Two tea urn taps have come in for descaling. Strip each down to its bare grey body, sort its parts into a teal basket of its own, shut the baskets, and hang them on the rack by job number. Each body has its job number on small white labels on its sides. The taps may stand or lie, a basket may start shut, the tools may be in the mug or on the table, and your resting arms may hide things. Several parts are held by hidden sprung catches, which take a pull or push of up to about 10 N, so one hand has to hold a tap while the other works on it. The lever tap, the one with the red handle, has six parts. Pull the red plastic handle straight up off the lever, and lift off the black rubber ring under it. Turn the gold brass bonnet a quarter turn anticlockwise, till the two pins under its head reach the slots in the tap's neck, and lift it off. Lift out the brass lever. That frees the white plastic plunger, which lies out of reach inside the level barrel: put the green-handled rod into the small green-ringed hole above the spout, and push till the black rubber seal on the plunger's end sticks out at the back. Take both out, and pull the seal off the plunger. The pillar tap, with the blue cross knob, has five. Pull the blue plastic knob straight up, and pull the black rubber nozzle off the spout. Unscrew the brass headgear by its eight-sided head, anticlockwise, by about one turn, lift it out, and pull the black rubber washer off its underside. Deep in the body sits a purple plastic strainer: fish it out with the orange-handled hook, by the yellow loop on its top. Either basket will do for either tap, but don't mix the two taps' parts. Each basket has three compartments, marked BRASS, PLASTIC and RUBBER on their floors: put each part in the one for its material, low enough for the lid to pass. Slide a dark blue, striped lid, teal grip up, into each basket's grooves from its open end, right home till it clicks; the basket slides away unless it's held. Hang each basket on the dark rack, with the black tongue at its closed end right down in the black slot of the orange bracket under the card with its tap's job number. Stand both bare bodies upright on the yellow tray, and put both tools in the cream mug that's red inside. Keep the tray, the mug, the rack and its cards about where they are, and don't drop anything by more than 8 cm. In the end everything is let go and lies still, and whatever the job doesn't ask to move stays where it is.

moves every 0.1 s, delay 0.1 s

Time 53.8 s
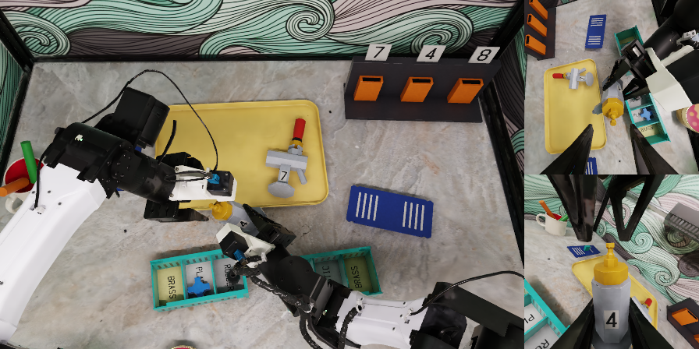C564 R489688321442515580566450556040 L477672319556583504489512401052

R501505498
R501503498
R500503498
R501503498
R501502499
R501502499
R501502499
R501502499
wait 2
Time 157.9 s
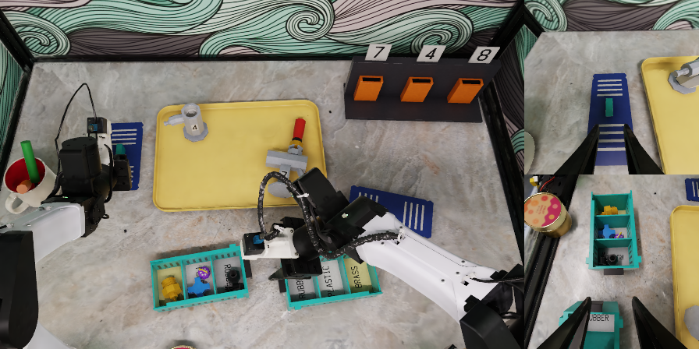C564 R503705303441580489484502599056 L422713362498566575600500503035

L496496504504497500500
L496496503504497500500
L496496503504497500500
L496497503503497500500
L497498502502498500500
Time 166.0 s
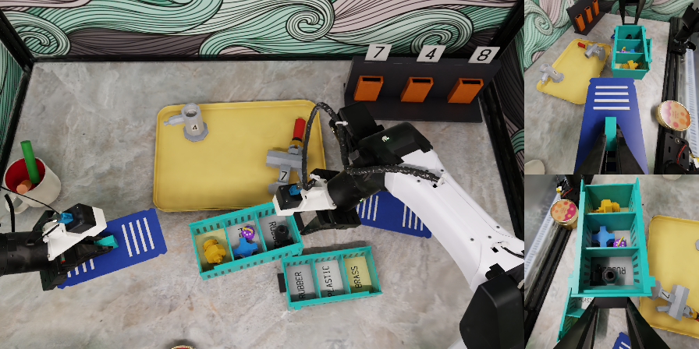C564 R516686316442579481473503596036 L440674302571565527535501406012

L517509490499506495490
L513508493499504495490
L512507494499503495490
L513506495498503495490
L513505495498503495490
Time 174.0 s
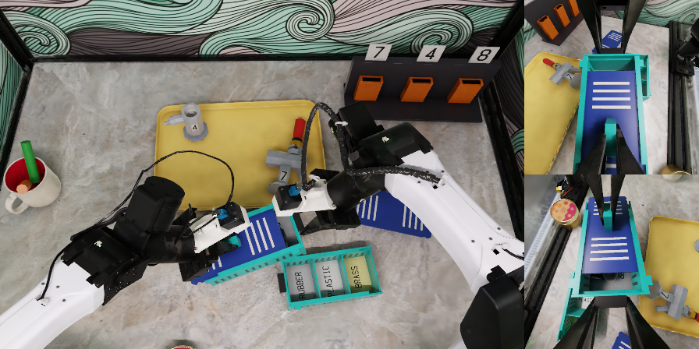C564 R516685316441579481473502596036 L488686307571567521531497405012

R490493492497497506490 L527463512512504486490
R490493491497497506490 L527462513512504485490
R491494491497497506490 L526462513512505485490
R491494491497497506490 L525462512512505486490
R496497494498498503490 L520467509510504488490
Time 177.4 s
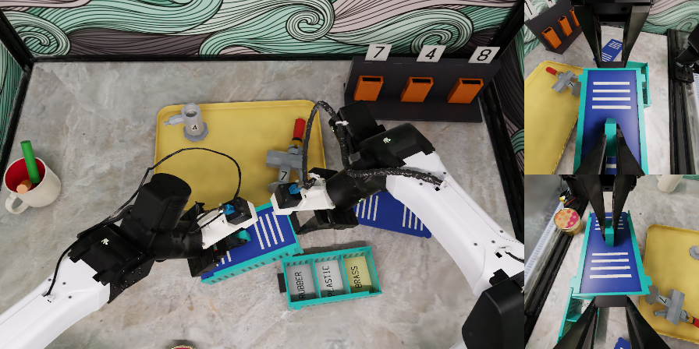C564 R515684316438577482473501596045 L492683308575563522530497405012

R496499497 L497504501500499503490
R492498494498498503500 L494507501500498505490
R492497493498498503500 L494508501500498505490
R492497494498498503500 L494508501500498505490
R493498495498498503500 L494508501500498504490
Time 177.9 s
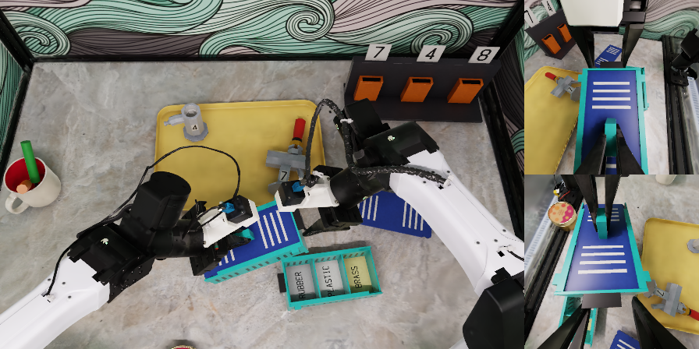C564 R517684317440578484475500597055 L493682308577561521529497404012

R493497495498499503500 L496507500500499504490
R500484497498499503500 L497505500
R507471500 L498503499
R509469502
R513465503 L494502499499493501490
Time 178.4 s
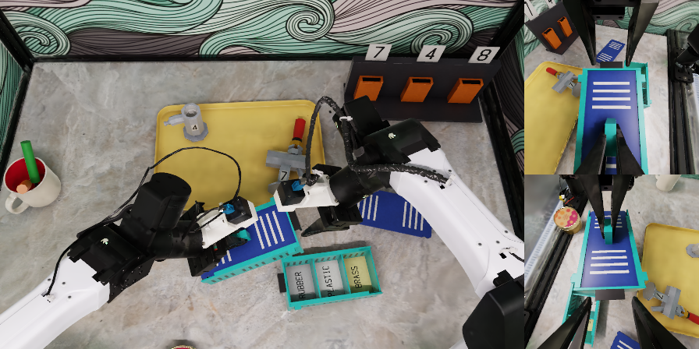C564 R516680317438577483473500596055 L492683308574564522530498405012

R518466500 L487503500498486501490
R516472499497500499500 L487503499497485501490
R511484497496500499500 L482509498495481502490
R507496495495499499500 L479516498493477503490
R505501496495500499500 L474521497492474504490
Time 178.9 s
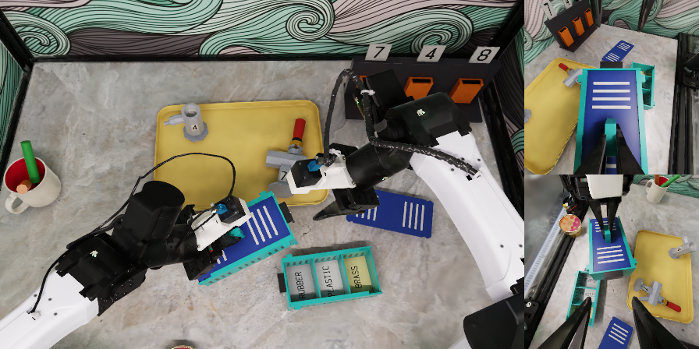C564 R520668318437576485473497596055 L489681308570564533543500410012

R504500500 L471521498492471504490
R503498501 L472521500493470504490
R503498502 L472522500493469504490
R502498502 L473525500493468504490
L472526500493467504490
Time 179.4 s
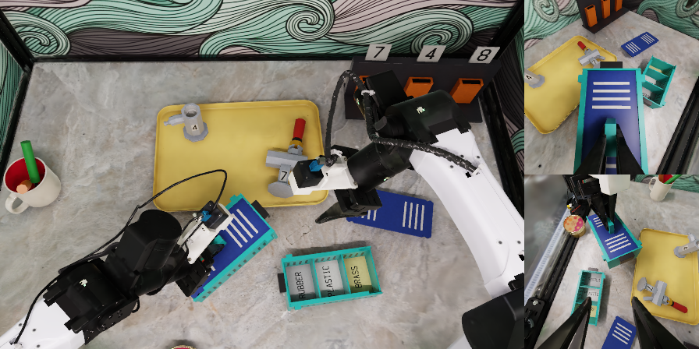C564 R520669318438576482473500596055 L481685306555569547567497426012

L474528500494467504490
L475529500494466504490
L480531500495466505490
L483532501495465505490
L487534502496464506490
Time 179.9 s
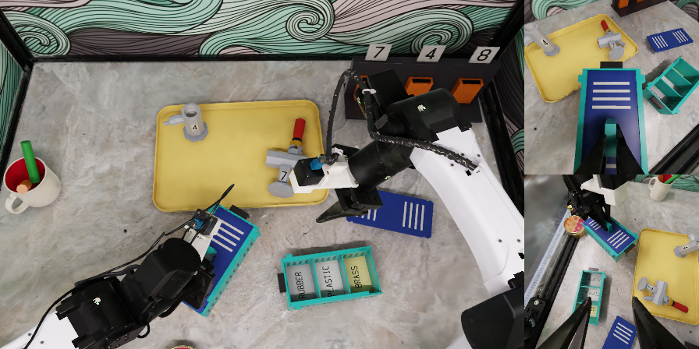C564 R521668318438576482473501596055 L477692303537574556586494450012

L489531503497463506490
L493525505499463506490
L497516507500463505490
L493507509503471504490
L488509508504476504490
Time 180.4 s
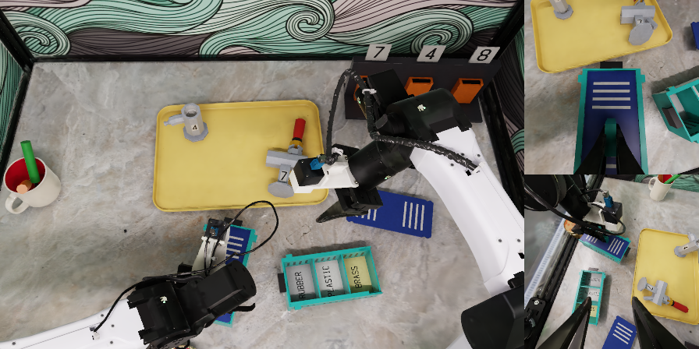C564 R521668318438576482473501596055 L481703301514581557598496481012

L482513506504481506490
L482517504503484508490
L483514504503488509490
L482510504504491508490
L482509505505493508490
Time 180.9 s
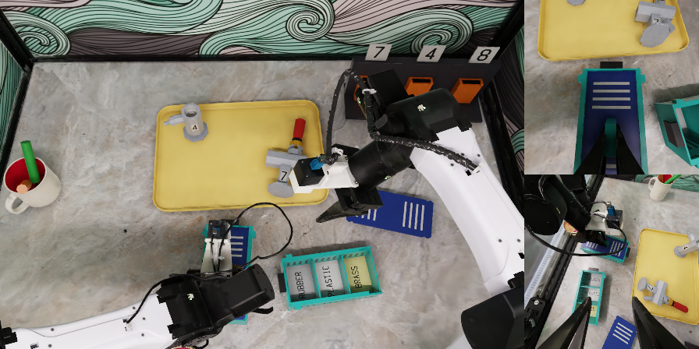C564 R521668318438576482473501596055 L483707301507582557600494496012

L482511505505494508490
L481514504505494509490
L480517504505495509490
L478516503504495510490
L477514502504495510490
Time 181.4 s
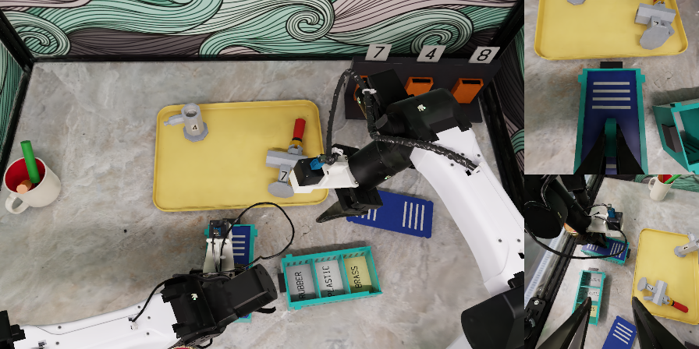C564 R521668318438576482473501596055 L484708302507581558600492498012

L477512502504495511490
L477511502504495511490
L476511502504495511490
L476511502504495511524
L478509502503496510524
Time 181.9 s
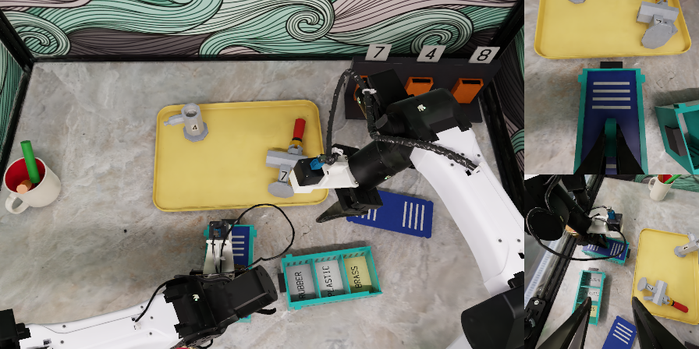C564 R521668318438576482473501596055 L483709302505581559600494499014

L483506501503497508519
L487508498500499506500
L489508496498500505500
L494506497498500503500
L496504497498500503500
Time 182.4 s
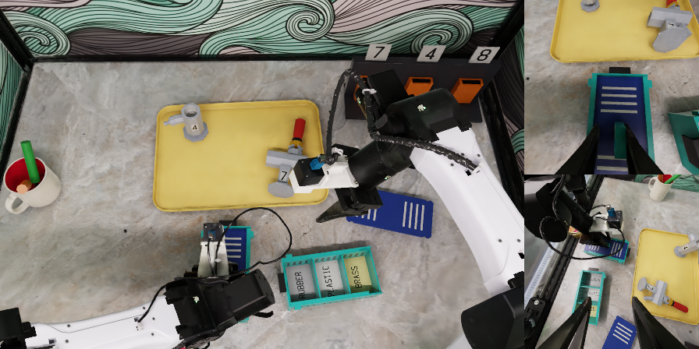C564 R521668318438576482473501596055 L479710303499578563600499502035

L496504497498500502500
L497503498
L498501498
L498501498
L499501499
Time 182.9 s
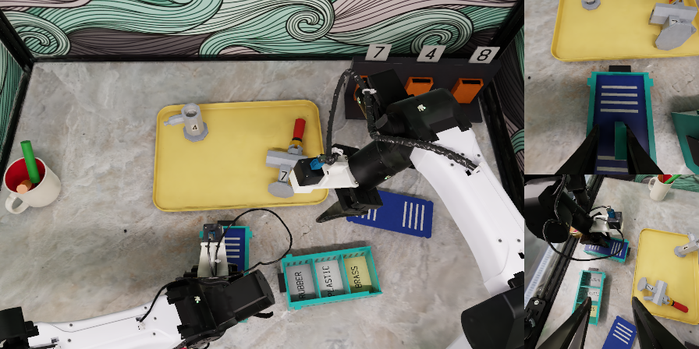C564 R521668318438576482473501596055 L479711303498578562600500503035

hold
hold
hold
hold
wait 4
R499502495500507499480 L501486494
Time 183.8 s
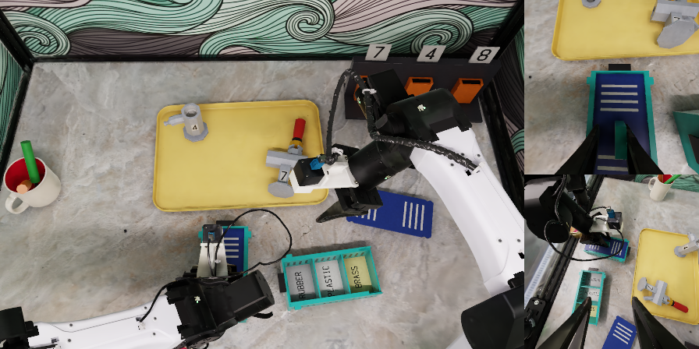C564 R521668318438576482473501596055 L478711303498579561600501502035

R498504489500514499480 L501472489
R498504488500514499489 L501469489
R497499488502518499500 L504459489
R495500491503520498500 L504456488
R497504492502518497500 L504462491
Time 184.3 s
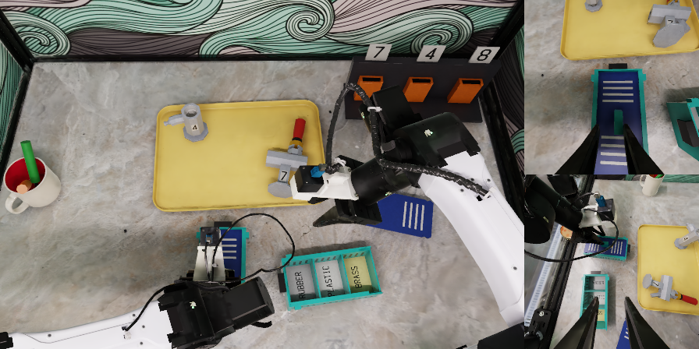C564 R520670313436576489487504599035 L478704298497580560600503501035

R496503495502518497500 L493464503502499498500
R496504499503519498500 L480467514502498499500
R496506496502520497500 L476464520503499499500
R495505497503521497500 L477461523503501498500
R494503499504522498500 L480461522502503498500
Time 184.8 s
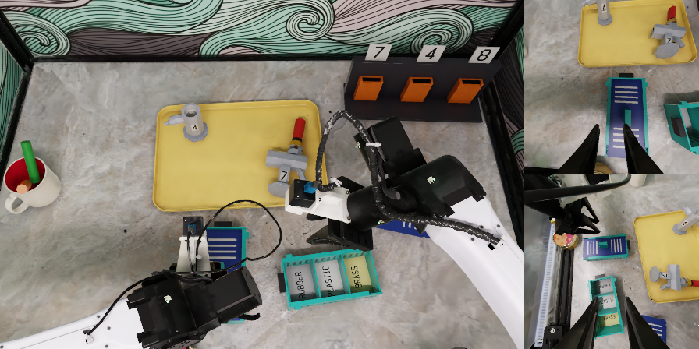C564 R519673308437578499507507600035 L471692300495580560600503505035

R494504500504522498500 L481462522502504498500
R495504502504523498500 L482461522502505498500
R494503503504523499500 L482461522502505498500
R494503504505523499500 L482461522502505498500
R494503504505524499500 L482461522502506498500
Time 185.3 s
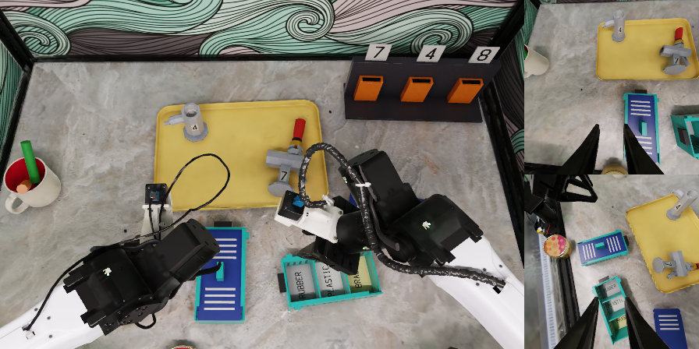C564 R516676303441580511528507596035 L459681308494581559600503507035

R493501505506524500500 L482461522502506498500
R493500506506524500500 L482460523503506498500
R492501506506527500500 L492469516504506498500
R490501505506530501500 L501478510504507498500
R490503505506533501500 L508485505504506498500
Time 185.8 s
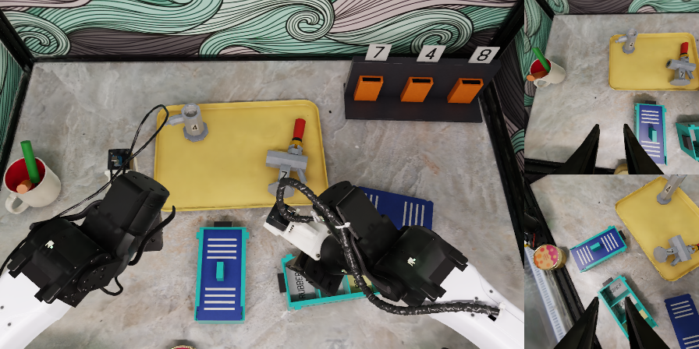C564 R512679299449583522548506587035 L449671315493582557600503507035

R490502506507535501500 L508485506505504497500
R490501509507536502500 L508484507505503496500
R489503510507536502500 L508484508506502496500
R488503511507537502500 L507485508506502496500
R487499510508537503500 L505490506505501497500
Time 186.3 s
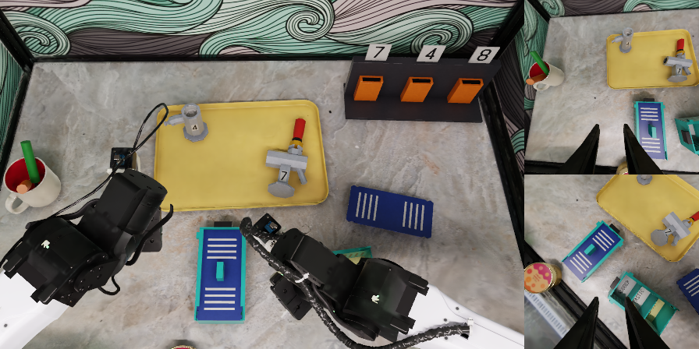C564 R507685294464586536573502568035 L450670315496582558600503503035

R486495510509536504500 L504493504503500497500
R488494510509536504500 L502495503
R489496509508536503500 L502497502
R490497508508535502500
R491498507508534501500
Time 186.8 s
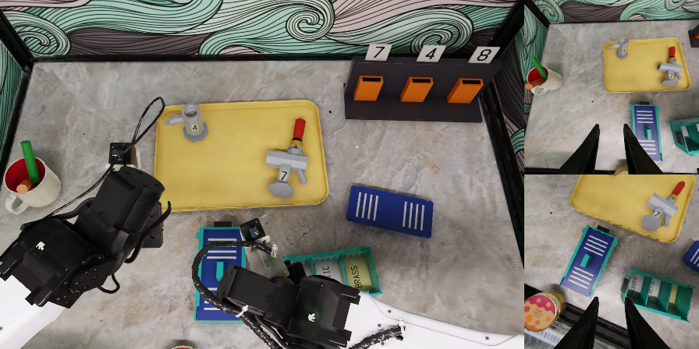C564 R500689293482587546593499538035 L451667316498580561600501502035

R492498506508534501500
R485503505508528500500
R480506505509521500500
R481506505509515500500
R483503508509510501500
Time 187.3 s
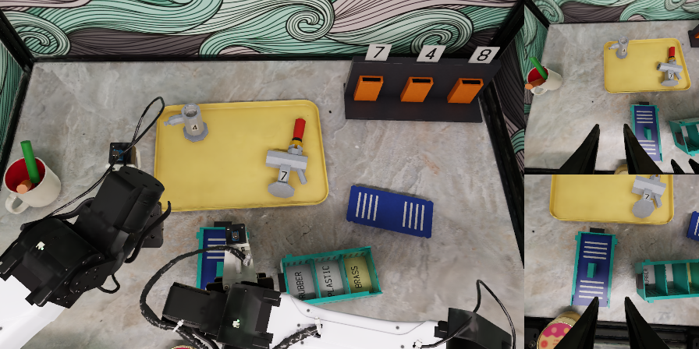C564 R491694292499587549600497508035 L451667316498580561600501502035

R484499512510506501500
R485497513510504501500
R487497513510502500500
R489496512509502500500
R490495512509502500500
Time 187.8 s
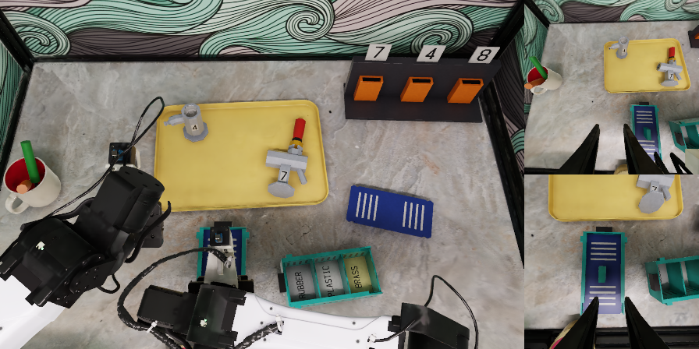C564 R484698293501587549600497502035 L451667316498580561600500502035

R490494512509502501500
R492495511509501500500
R493495511509501500500
R492495511509501500500
R494494510509501500500
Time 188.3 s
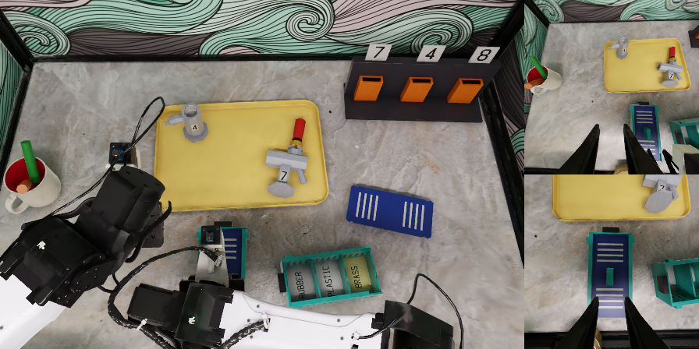C564 R481699294501587549600497502035 L451668316498580560600500502035

R497493509509501500500
R499492509509501500500
R499491509509501500500
R499491509509501500500
R499491509509501500500
R500492509508501500500
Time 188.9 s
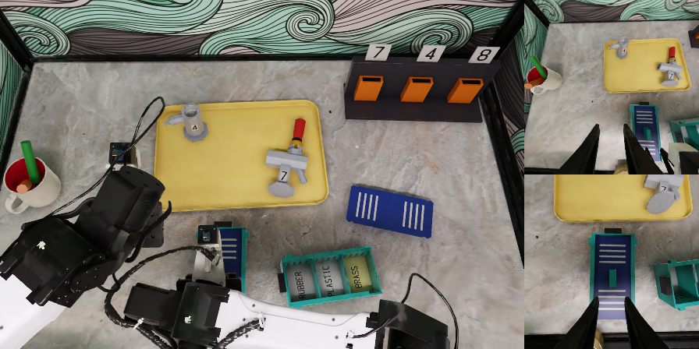C564 R480699295501586551600497502035 L451668316498580560600500502035

R499494507507501500500
R499495505505501500500
R499497502503501501500
hold
hold
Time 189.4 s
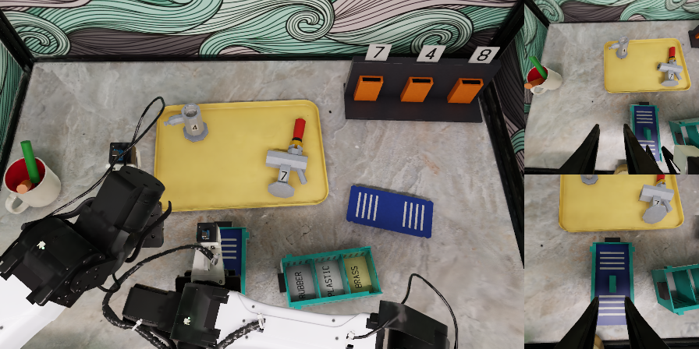C564 R480697297502583556600497501035 L451668316498580560600500502035

hold
hold
hold
hold
R501502499
hold
R501502499
hold
R501502499
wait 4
R501509502501500501500
R502518505502501502500
R502515505
R498511508502500503500
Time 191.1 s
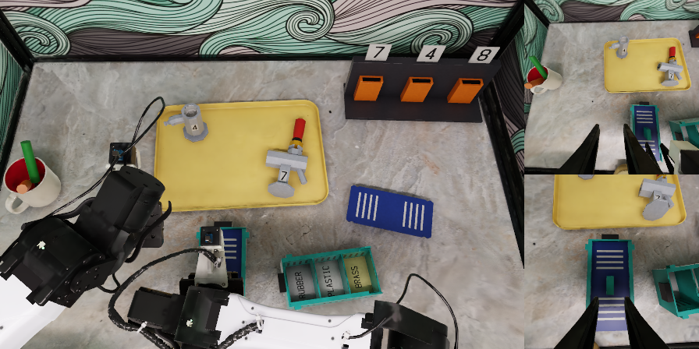C564 R481702297503583556600496500035 L451668316498580560600501502035

R494508510502500504500
R496511511502500502500
R497507509
R498508510
R500508510
